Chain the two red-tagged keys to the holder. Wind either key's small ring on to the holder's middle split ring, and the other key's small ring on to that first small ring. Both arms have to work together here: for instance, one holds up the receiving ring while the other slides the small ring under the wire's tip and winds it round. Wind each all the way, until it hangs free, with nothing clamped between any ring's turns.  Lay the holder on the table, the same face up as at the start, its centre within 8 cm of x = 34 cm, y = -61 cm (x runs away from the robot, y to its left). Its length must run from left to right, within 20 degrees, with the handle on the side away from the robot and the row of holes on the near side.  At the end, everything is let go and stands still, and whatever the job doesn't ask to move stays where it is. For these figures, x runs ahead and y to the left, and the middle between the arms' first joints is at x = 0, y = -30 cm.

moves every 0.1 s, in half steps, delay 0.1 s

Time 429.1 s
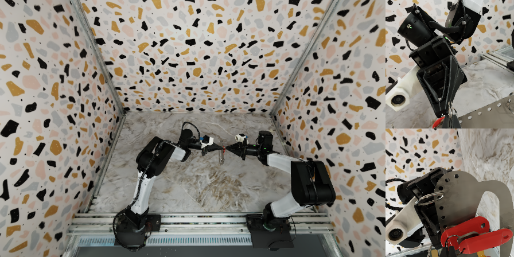C549 R550673370402512518508597477002 L544671367597494477480530407002

R500496497 L503488505505500497500
R500496497 L503490505
R498498496 L502490504
R498498496 L503492503
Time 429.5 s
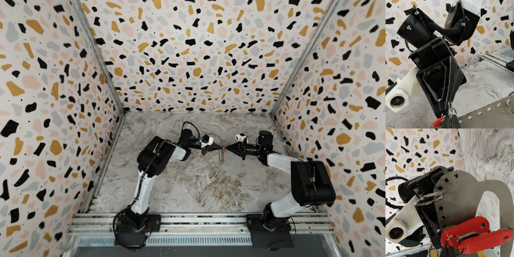C549 R550672370402512518508597478002 L544670367597493476479531407002

R498498496 L503492503
R498498496 L503492503
R498498496 L503492503
R498498496 L503492503
R498498496 L503492503
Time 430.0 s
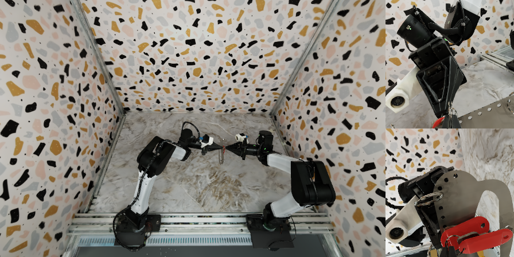C549 R550672370402512518508597478002 L544670367597493476479532408002

R498500496 L503492503
R498498496 L500492503
R498500496 L500494503
R498500496 L500494503
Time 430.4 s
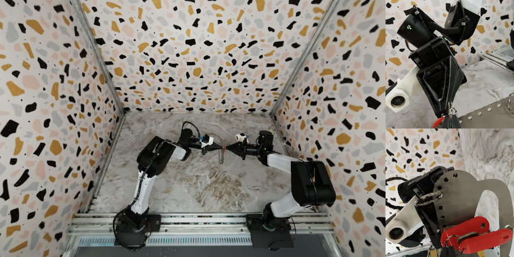C549 R550672370402512518508597478002 L544670367597494476479532408002

L500496503
L499496504
L500496503
L500496503
L500496503
L500496503
L500496503
R500502497 L500496503496500499500
R500502500501500501499 L500496503490500499500
R500502500503500503499 L502496504486500501500
R501502501506500502499 L502496504483500501500
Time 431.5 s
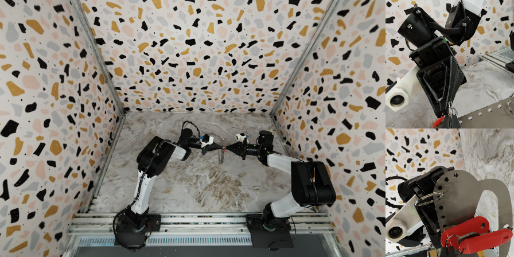C549 R550672370402512518508597479002 L544670367597494476478529407002

R500502503506500502499 L502496504483500501500
R500502503506500502499 L502498504482502503500
R500504503507500504499 L502498507480502501500
R502504504507500504499 L502498507480502501499
